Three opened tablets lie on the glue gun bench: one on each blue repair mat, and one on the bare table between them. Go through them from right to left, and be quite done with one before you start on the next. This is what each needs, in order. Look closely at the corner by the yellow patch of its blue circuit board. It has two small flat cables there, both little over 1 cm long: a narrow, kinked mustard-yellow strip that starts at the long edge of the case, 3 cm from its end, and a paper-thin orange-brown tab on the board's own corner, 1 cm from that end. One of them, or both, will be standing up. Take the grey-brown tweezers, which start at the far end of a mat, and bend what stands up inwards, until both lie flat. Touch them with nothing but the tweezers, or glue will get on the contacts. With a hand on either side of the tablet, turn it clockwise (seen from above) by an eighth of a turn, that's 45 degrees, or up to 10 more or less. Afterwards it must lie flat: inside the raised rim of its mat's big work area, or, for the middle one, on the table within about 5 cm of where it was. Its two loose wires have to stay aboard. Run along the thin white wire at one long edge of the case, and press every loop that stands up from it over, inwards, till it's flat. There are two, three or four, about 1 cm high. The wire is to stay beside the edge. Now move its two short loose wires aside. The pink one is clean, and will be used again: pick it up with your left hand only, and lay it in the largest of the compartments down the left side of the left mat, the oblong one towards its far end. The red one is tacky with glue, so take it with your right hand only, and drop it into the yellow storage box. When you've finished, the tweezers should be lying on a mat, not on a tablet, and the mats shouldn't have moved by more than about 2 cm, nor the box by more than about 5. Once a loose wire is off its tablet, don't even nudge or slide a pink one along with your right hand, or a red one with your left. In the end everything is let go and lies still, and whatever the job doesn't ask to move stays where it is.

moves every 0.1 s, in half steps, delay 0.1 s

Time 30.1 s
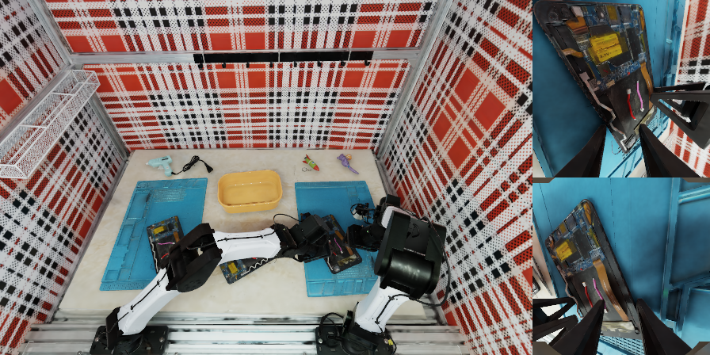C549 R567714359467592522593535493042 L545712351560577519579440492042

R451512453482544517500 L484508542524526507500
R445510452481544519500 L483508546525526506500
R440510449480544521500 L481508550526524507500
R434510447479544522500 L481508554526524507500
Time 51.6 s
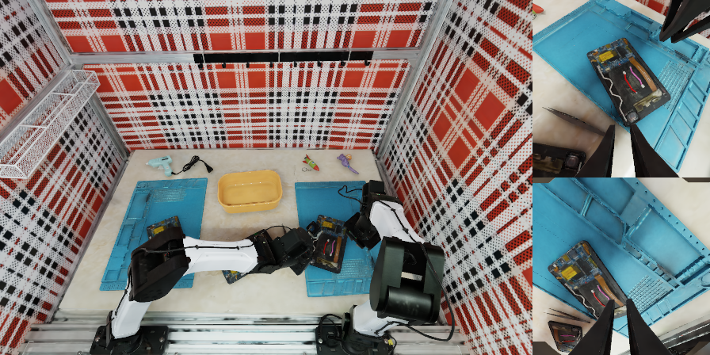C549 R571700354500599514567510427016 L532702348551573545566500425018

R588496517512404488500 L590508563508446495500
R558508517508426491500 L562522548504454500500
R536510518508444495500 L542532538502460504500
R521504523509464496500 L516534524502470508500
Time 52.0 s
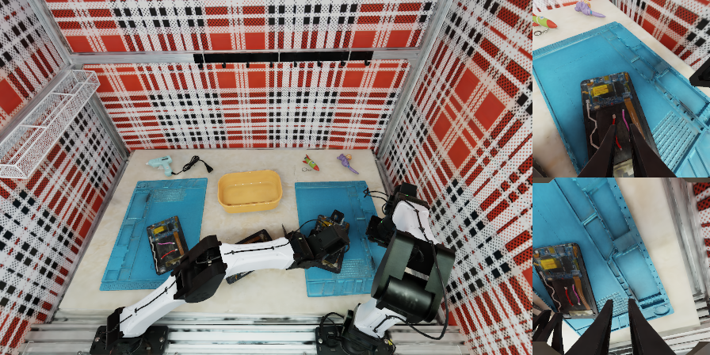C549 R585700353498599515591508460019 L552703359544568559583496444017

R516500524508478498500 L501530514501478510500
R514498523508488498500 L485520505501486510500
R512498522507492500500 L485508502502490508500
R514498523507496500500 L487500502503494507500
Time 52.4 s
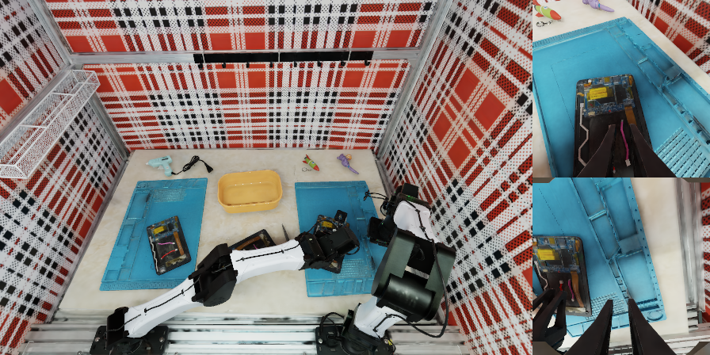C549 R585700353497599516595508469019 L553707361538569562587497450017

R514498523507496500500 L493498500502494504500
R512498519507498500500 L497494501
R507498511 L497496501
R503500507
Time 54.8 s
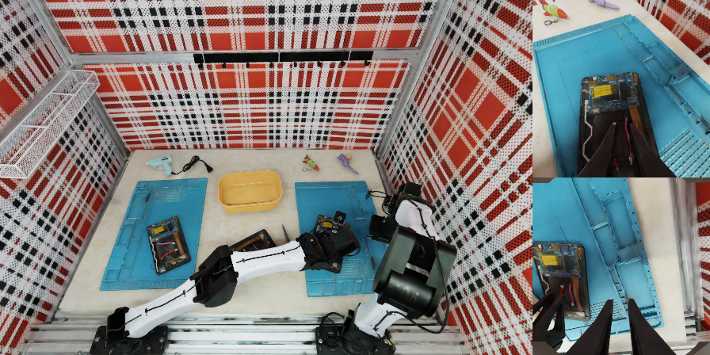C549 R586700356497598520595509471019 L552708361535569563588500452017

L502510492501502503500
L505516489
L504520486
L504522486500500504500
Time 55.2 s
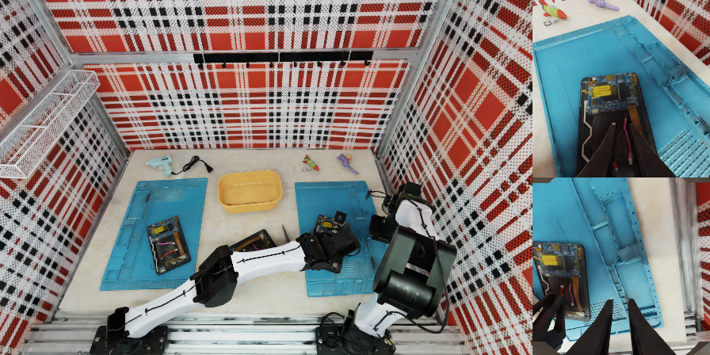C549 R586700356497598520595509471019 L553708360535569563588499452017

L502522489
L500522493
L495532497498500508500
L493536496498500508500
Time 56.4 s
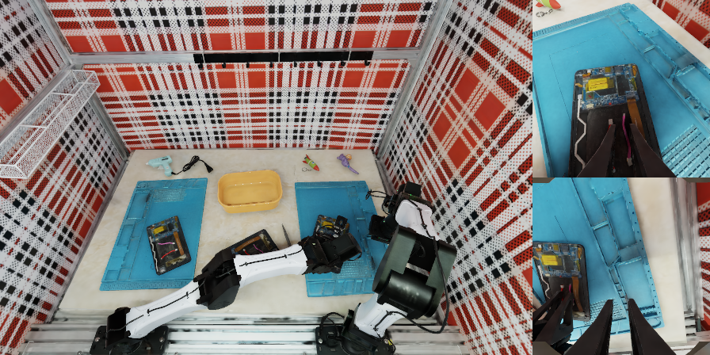C549 R586700356497598520595509471019 L553712359533571563588502452017

L503488499
L502492501
L502492501
L502492501
L502492501
L502494501
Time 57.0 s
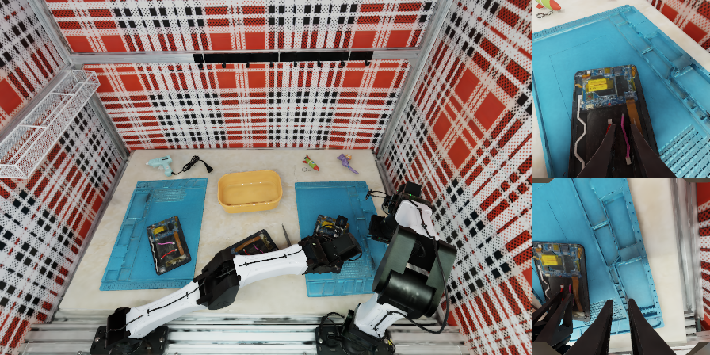C549 R586700356497598520595509471019 L553711359534570563588501452017

L500496500
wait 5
L497500501500500500495
L497502501500500500495
L496508500
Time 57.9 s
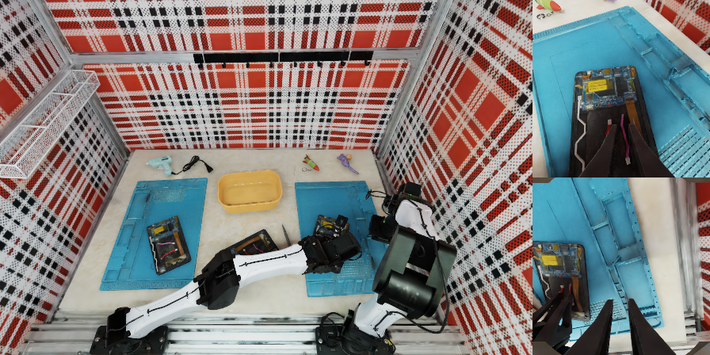C549 R586700356497598520595509471019 L553711359533570563588501452013

L497508501
L497508501500500500500
L497506501500500500500
L496512500499500502500
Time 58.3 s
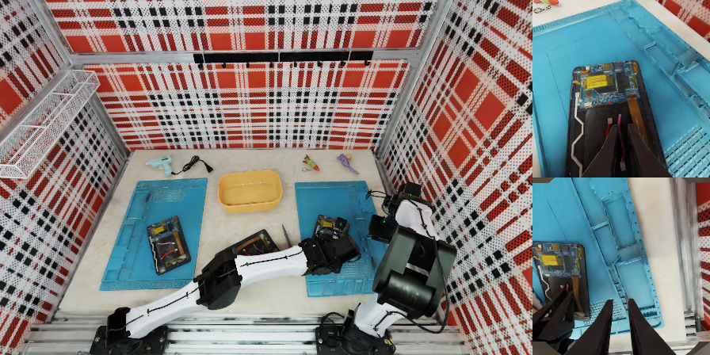C549 R586700356497598520595509471019 L553714358533571563588502452012

L496520500500500504500
L494516499
L496514500
L496512500
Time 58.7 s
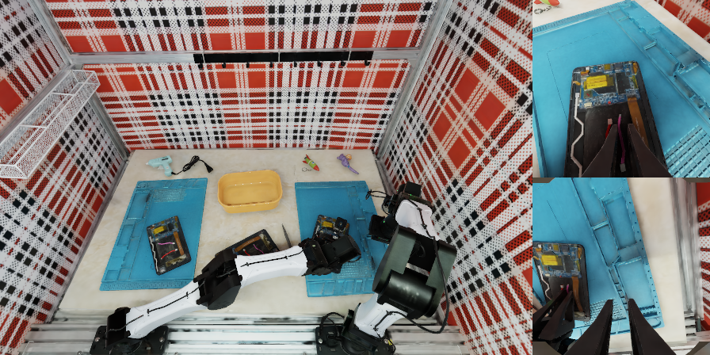C549 R586700356497598520595509471019 L553714359533571563588502452012

L497508501
L496514500
L496520500
L494526499498500503495
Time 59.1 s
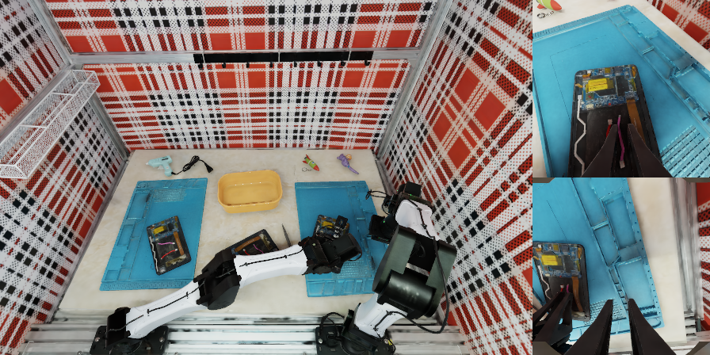C549 R586700356497598520595509471019 L553712359533570563588502452012

L494526499498500503495
L494526499498500503495
L496520500498500503495
L498514499
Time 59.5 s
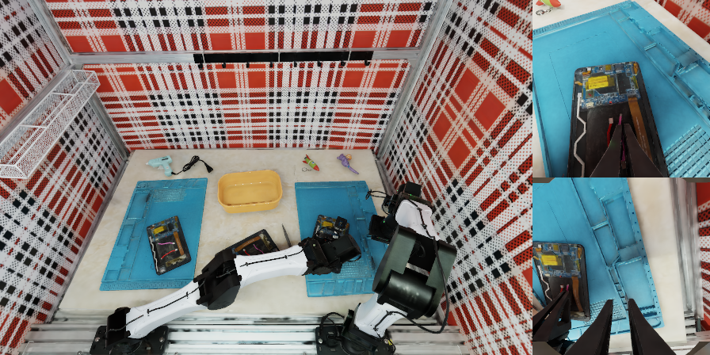C549 R586700356497598520595509471019 L552713359532571563588503452001

L498514499
L498514499
L498514499
L494510501
L491506504500500500500
L484492507501500498500
L478480505499502497500
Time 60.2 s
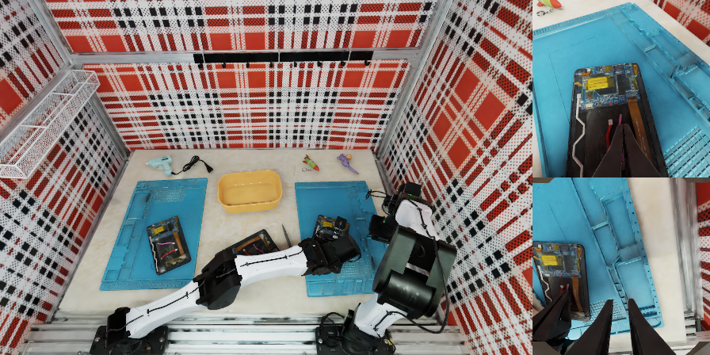C549 R586700356497598520595509471019 L553713359533570564588502453000

L482458503499502497500
L490436505499502494500
L495422516501502491500
L494406525502502489500
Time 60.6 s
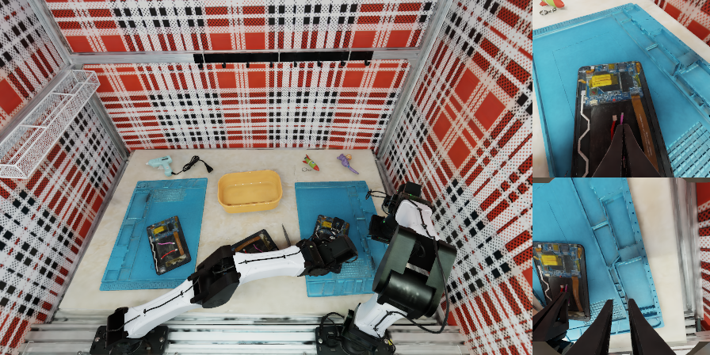C549 R586700356497598520595509471019 L551713359533570563588501452000

L492404528503502488500
L491410530504502490500
L495426520502504492500
L500440512502504492500
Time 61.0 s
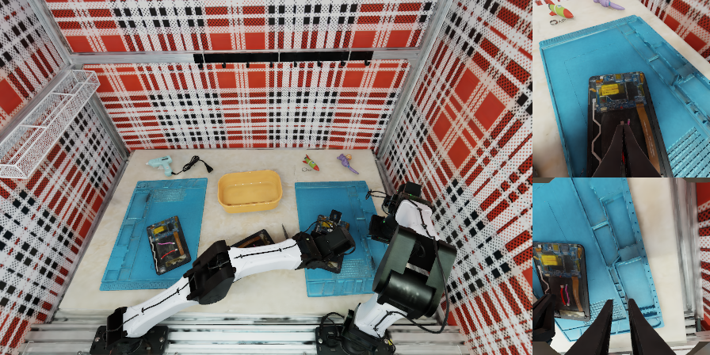C549 R586700356497598520595509471019 L549707362534569564588499453000

L502448504501504494500
L503446502501504494500
L505444503502504492500
L505444503504504493500
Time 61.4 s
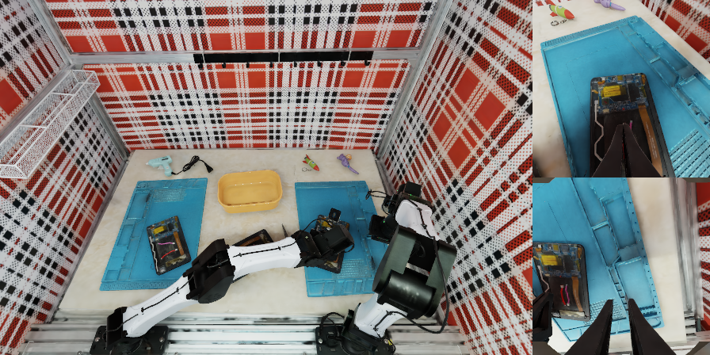C549 R586700356497598520595509471019 L549707363534569563588499453000

L504446505504502493500
L502460504503502495500
L501482503
L499504502
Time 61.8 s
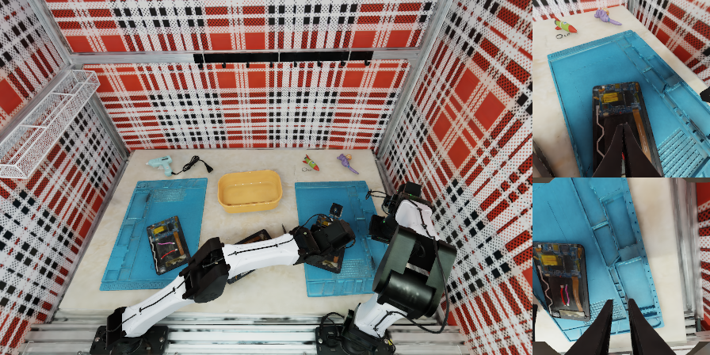C549 R586700356497598520595509471019 L550699363538567564587497452000

L497514501
L497514501
L498514499
L498514499
L500512500
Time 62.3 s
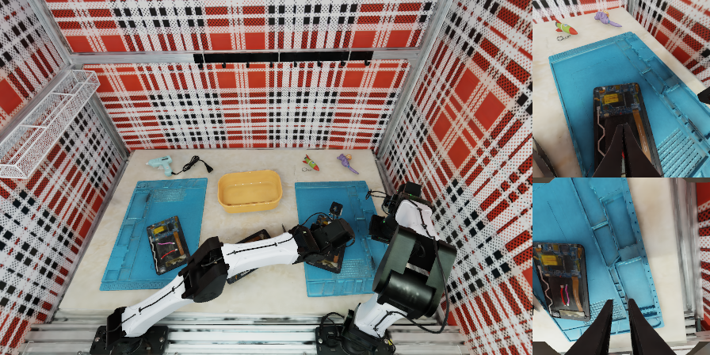C549 R586700356497598520595509471019 L550699363538567564587497451000

L500512500
L500508500
L500508500
L500508500
L500508500
L500506500
L500506500
L500506500
L500506500
L500506500
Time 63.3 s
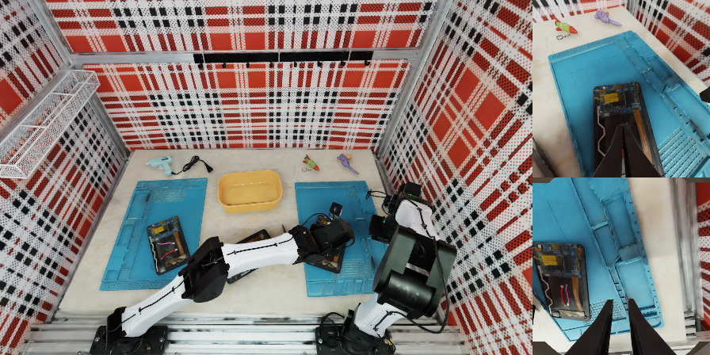C549 R586700356497598520595509471019 L549699363538567564587497451000

L500504500
L500504500
L502508497499500502506
L503510495499498502506
L507518488499498502508
L511522479498498503507
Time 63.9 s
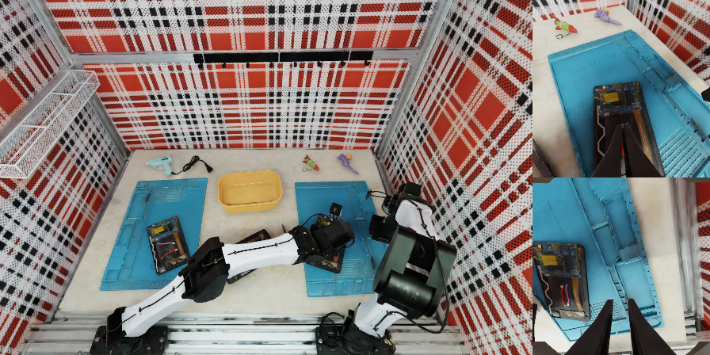C549 R586700356497598520595509471019 L549701363537567564587498451003

L514522473498496503509
L515518467498496503507
L514518466498496503507
L507520469499496506500
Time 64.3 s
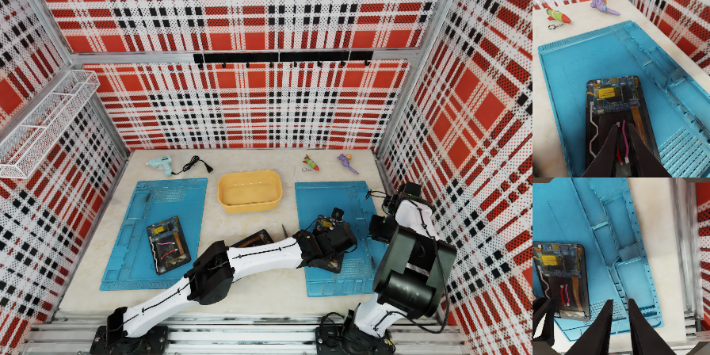C549 R586700356497598520595509471019 L552706360536569562587498452013

L502520482499496506500
L496520491500494507500
L493518496501494506500
L493516496501496506500
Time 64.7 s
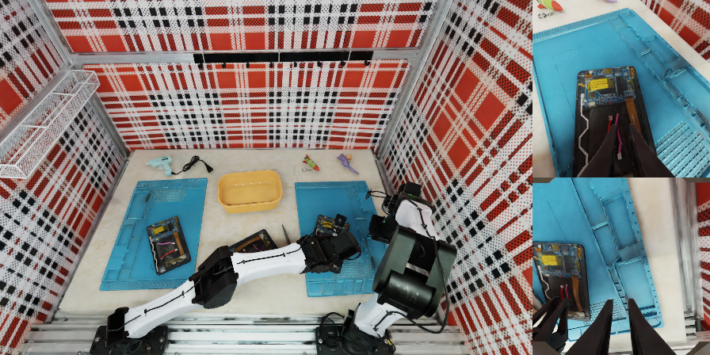C549 R586700356497598520595509471019 L552710358534571561588499452015

L493510496
L494510494
L494510494
L496506495
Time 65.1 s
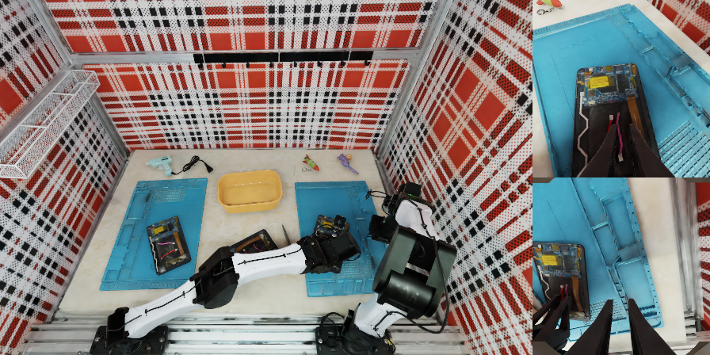C549 R586700356497598519595509471019 L552711358534571561588500452015

L498504496
L498504496
L498504496
L498504496
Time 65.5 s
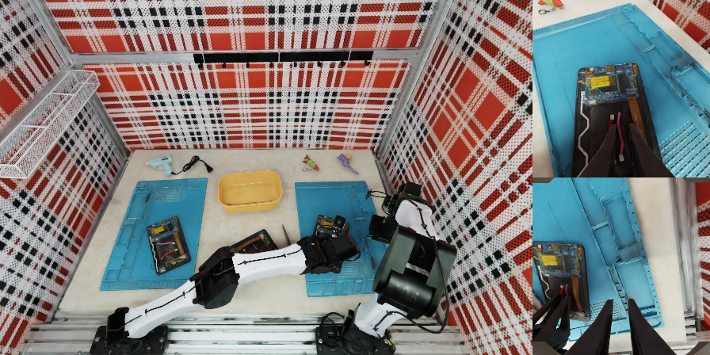C549 R586700356497598519595509471019 L552711358533571562588500453015

L498504496
hold
hold
hold
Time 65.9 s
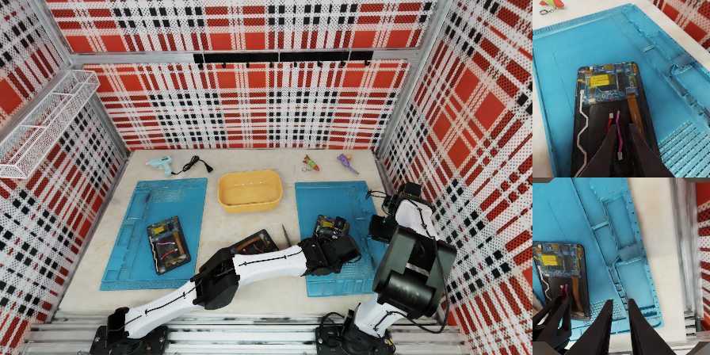C549 R586700356497598519595509471019 L552711357533571563588501453015

hold
L497506501
L497510501499500502500
L497514501
L497518501498500503500
L496520500
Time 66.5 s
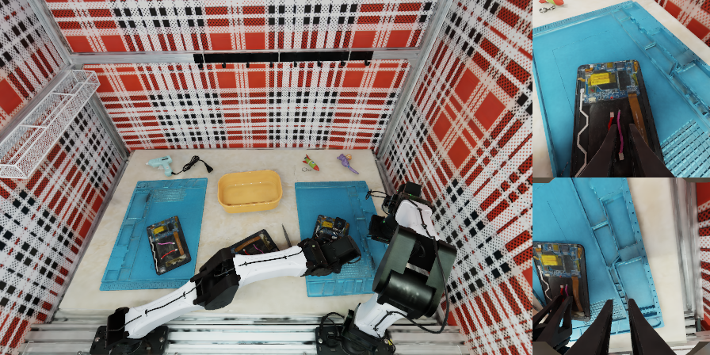C549 R586700356497598519595509471019 L551713357532571562588502453015

L497518501
L499510502499500502500
L499510502
L500510500
L500510500
L500510500
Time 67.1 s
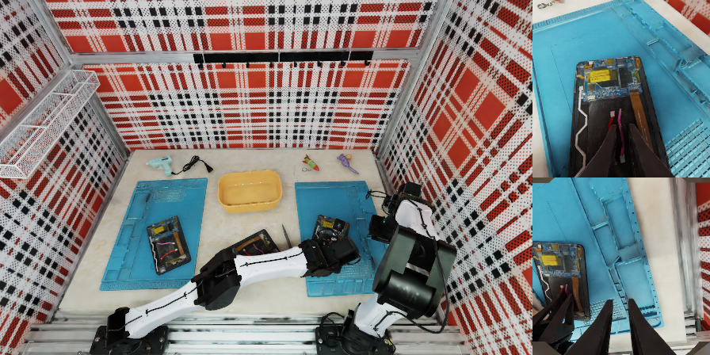C549 R586700356497598519595509471019 L551714357531572563589502454015

L498510499
L498510499
L498510499
L498510499
L498510499
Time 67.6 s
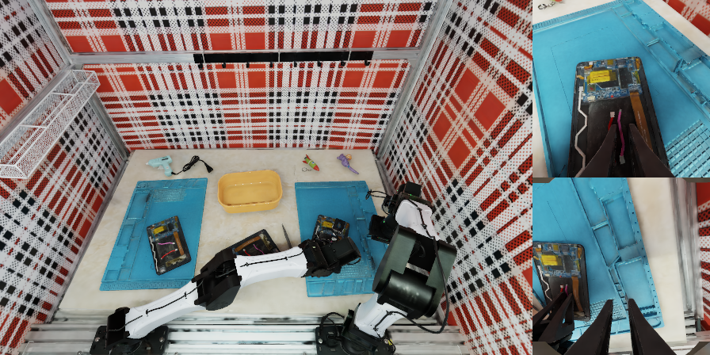C549 R586700356497598519595509471019 L551714357531571563589502454015

L497510498
L497510498
L497510498
L497508498
L498508496
L498508496
L498508496
L498508496
L498508496
L497508498
L497508498
L497508498
L497508498
L497508498499500502495
L498508496498500503495
L497508498498500503495
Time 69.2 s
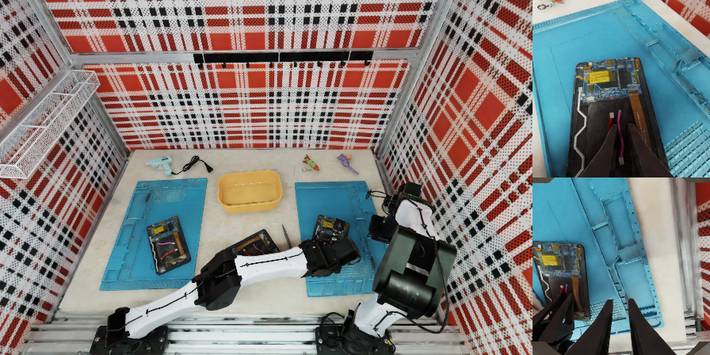C549 R586700356497598519595509471019 L551714357531571563589502454011

L497506498498500503495
L497506498499500502495
L499506497499502502495
L499508497
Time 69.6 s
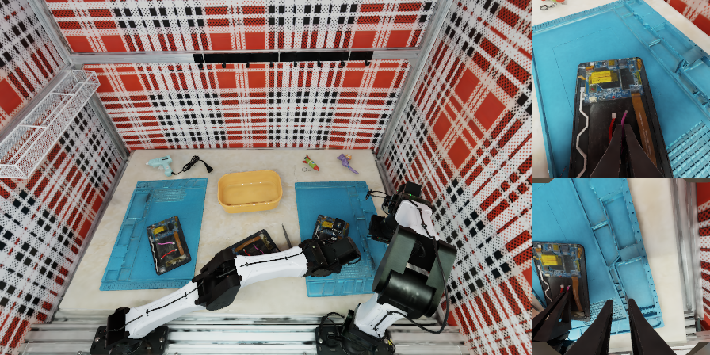C549 R586700356497598519595509471019 L551714358530571563589503454002

L499508497
L500508496
L499508497
L499504497497502501508
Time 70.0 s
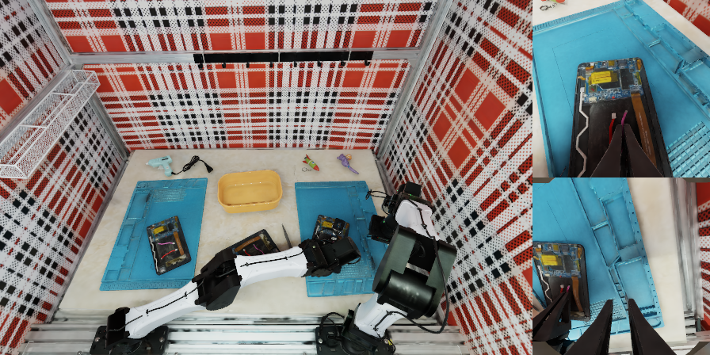C549 R586700356497598519595509471019 L551714358530571563589503454002

L500500496
L502486497498502499500
L504472498500502496500
L506454499500500493500
L507436500502500489500
L507422507503502488500
L505406515502502485500
L502402523503500483500
L503400525506500483500
L505400526508500484500
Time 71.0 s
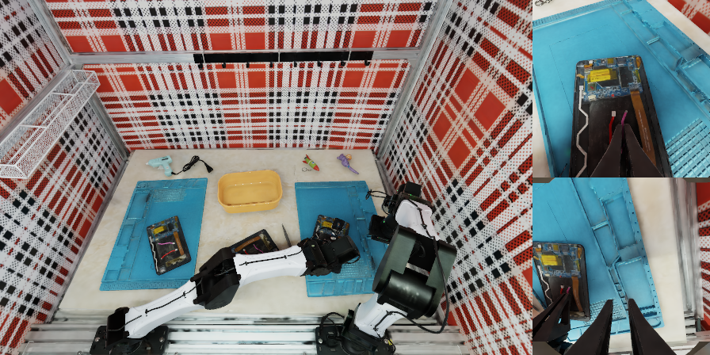C549 R586700356497598519595509471019 L550714357531573561588501453002

L509402524510500483500
L511402523510498483500
L512402522512498481500
L512402522512498481500
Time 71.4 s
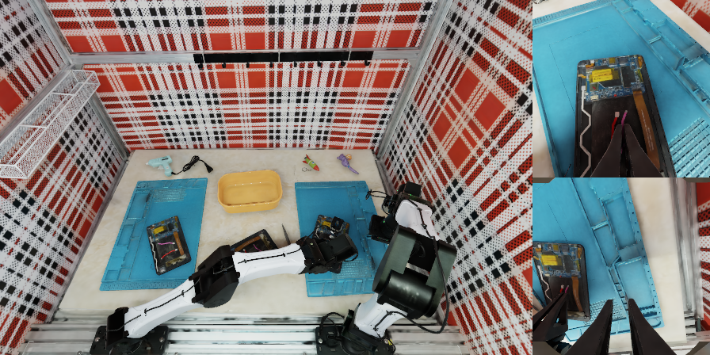C549 R586700356497598519595509471019 L550714357532574560588501452002

L512400522510498483500
L515402521512498481500
L517408518512498481500
L519422512510498483500
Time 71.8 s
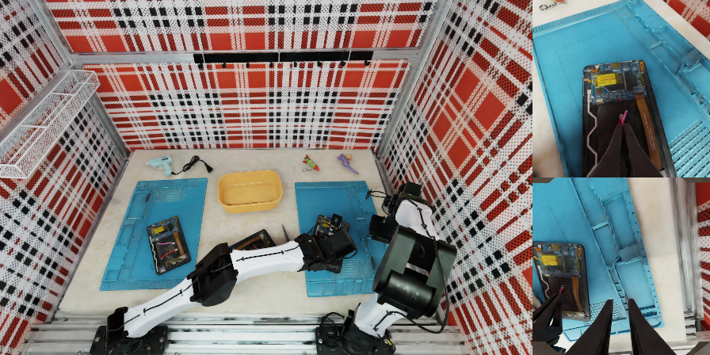C549 R586700356497598519595509471019 L549708359533572561588500452002

L515450507507498488500
L510482504505498496500
L502506501
L498516499
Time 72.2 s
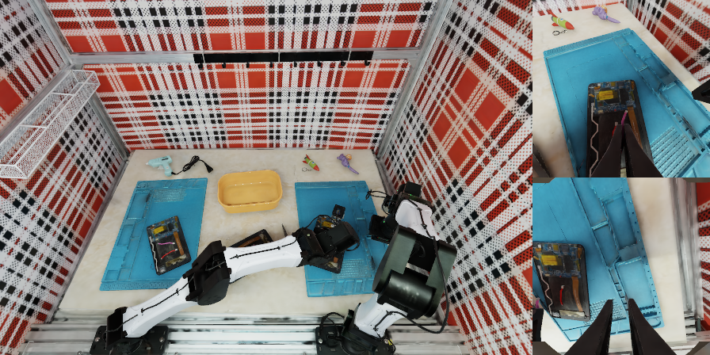C549 R586700356497598519595509471019 L552698361538567564588495453002

L497526498
L497526498
L497526498
L497526498
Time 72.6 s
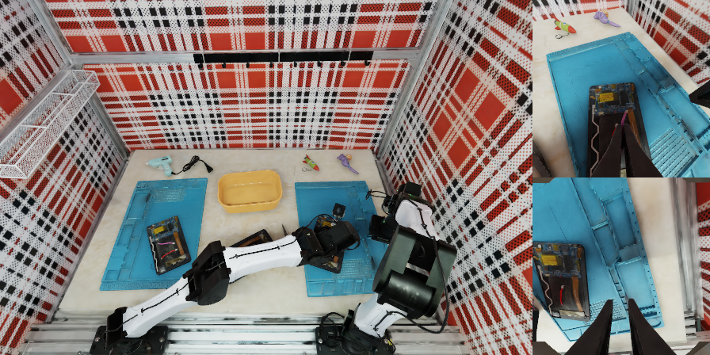C549 R586700356497598519595509471019 L552698361537567564588495453002

L497526498
L497522498
L498514499
hold
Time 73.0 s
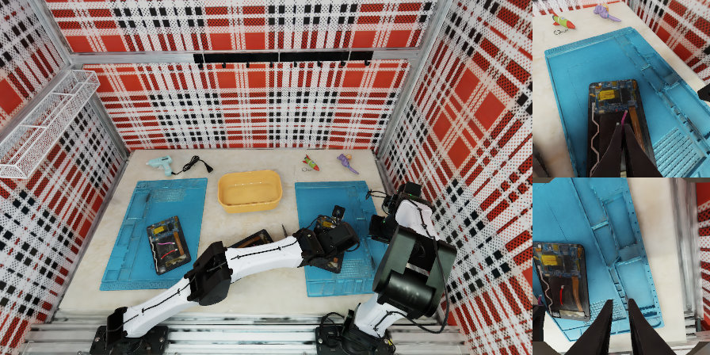C549 R586700356497598519595509471019 L551701361536568564588497453002

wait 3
L492482502
L483468504499498497500
R481504500497504501500 L456440510499494497500
R465510500497506501500 L432402515500492496500
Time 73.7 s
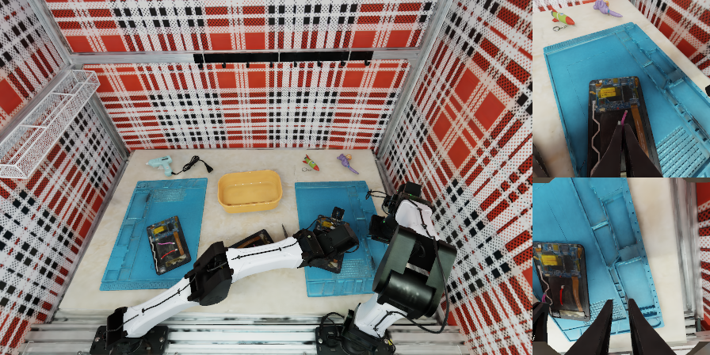C549 R586700356497598519595509470019 L548705360533571563588501453002

R418518499493516500500 L405380528504488490500
R378522500490522501500 L388376541508484484500
R354514504491530499500 L367410547508482484500
R355504507494540499500 L358446547507480485500
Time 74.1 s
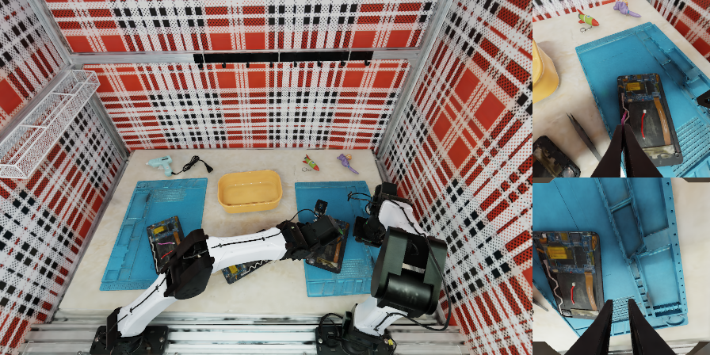C549 R571704356495599513594508468019 L533695363528572564591502458002

R377512504496544500500 L354468546507480488500
R398522501496544500500 L355472545507482488500
R437526499496538500500 L355464545508482486500
R463530499497530498500 L357456546509484485500
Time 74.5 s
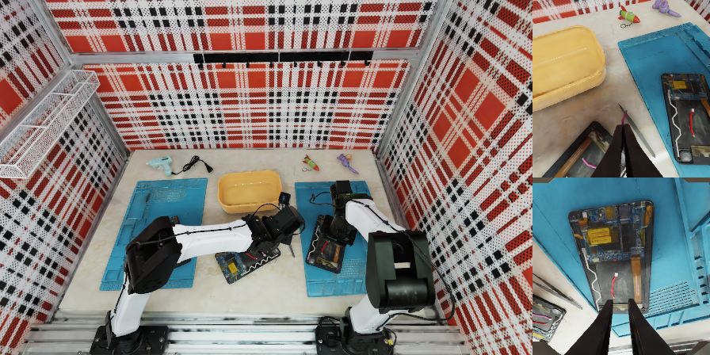C549 R548706356496599509589508454019 L502696371518572567596504471002

R488522500498522496500 L358458544508484486500
R497514501499514497500 L360464541508486486500
R501508503499508497500 L360474536506488490500
R502506501 L358480532506490490500
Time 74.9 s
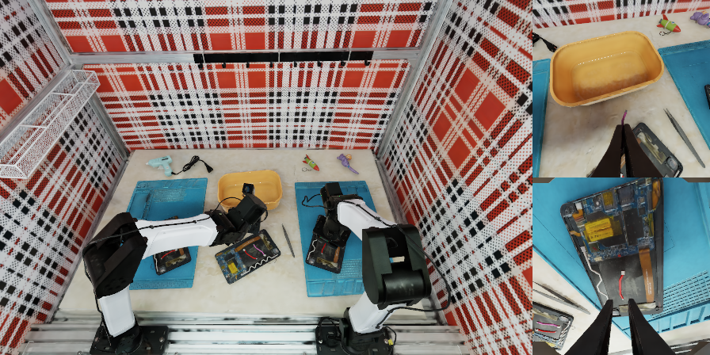C549 R547708356497600508584507447019 L476694379510570570599503483002

R502504501 L358482532505490491500
R502504501 L360482533507492493500
L361480534507492493500
L362484533507494493500
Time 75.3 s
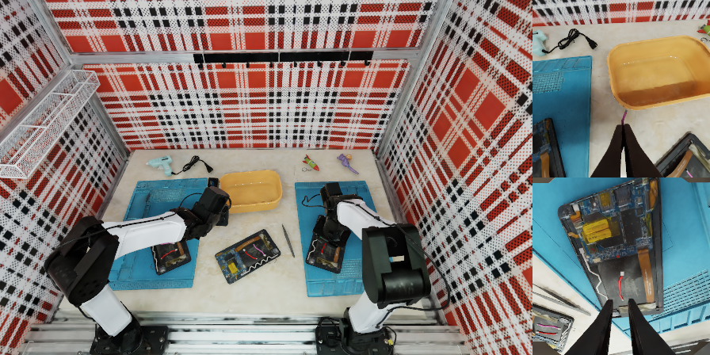C549 R547708356498600508584506446019 L449694386501570571600503495002

L363486531507494493500
L366488530508496495500
L366488530508496495500
L368486531508498495500
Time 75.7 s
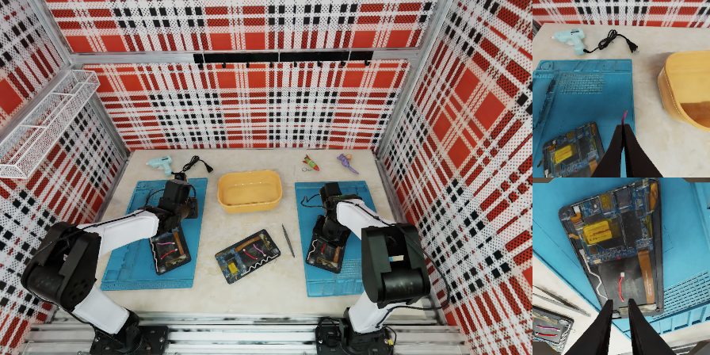C549 R547708357498600509584506446019 L422695392493571570600503507002

L367486533508498495500
L369488534509498496500
L372490536508498498500
L372494543508498498500
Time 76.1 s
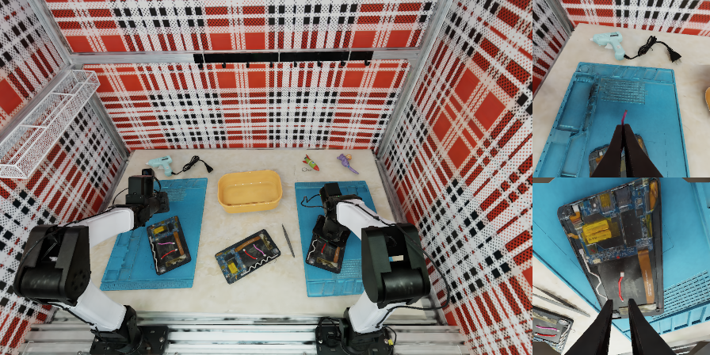C549 R547708356498600508584506446019 L394696396485571569598503518002

L382494547510500499500
L389496547511500497500
L423516537510504499500
L450534532510506499500
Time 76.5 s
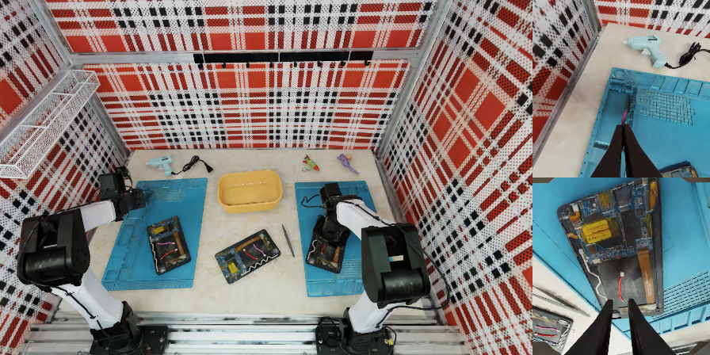C549 R547708356498600508584506446019 L372699402480571567597504525002

L475546525510508499500
L485546524511508497500
L495534520509508496500
L495526516507506497500
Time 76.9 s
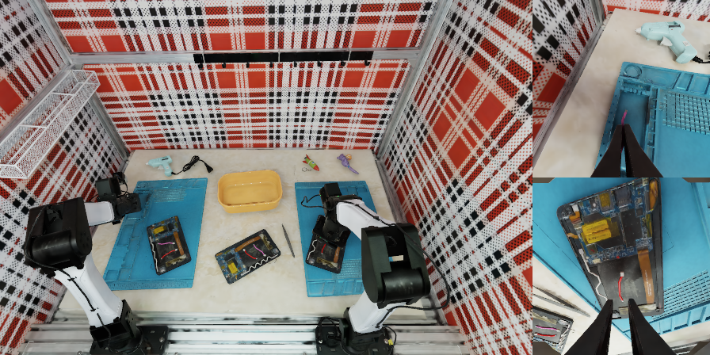C549 R547708356498600508584506446019 L368711404481573566597504525002

L502516513507506497500
L506512513505506496500
L505506515505504496509
L505504515505504496500
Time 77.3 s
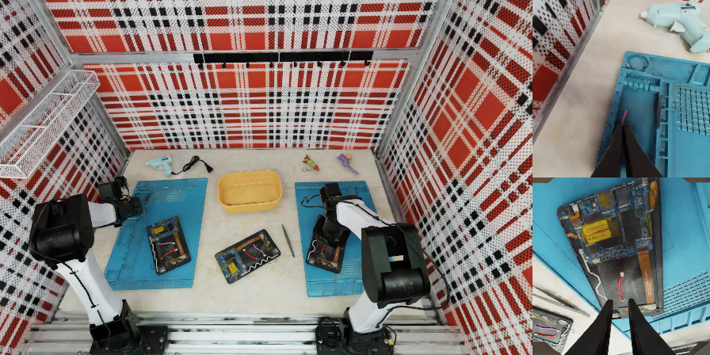C549 R547708356498600508584506446019 L367716404481574565597503524002

L507504511505504496514
L507504507504504498507
L508498502504504498500
L510492504505504496500
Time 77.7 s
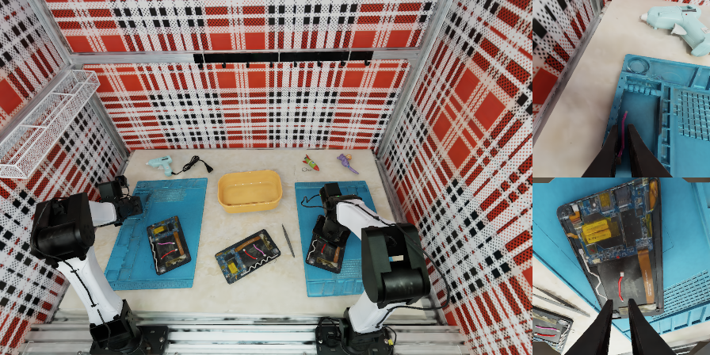C549 R547708356498600508584506446019 L367716405481573565597503524011

L508470502510504499500
L508448502514504499500
L508428502518504502500
L509406501522504502500
L508412498521504504500
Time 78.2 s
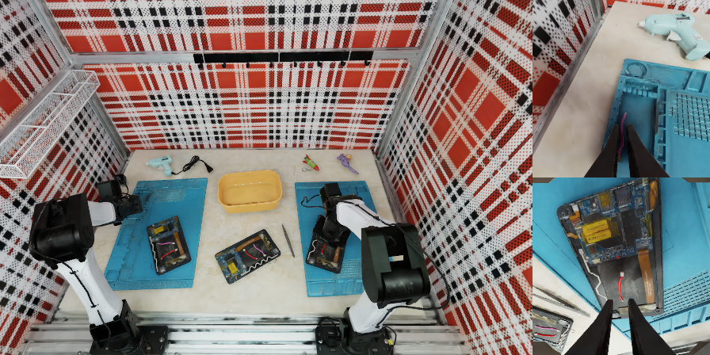C549 R547708356498600508584506446019 L367710406481570569597503524009

L509432494516504501500
L510464492510504499500
L511480490506504499500
L511484490504504498500
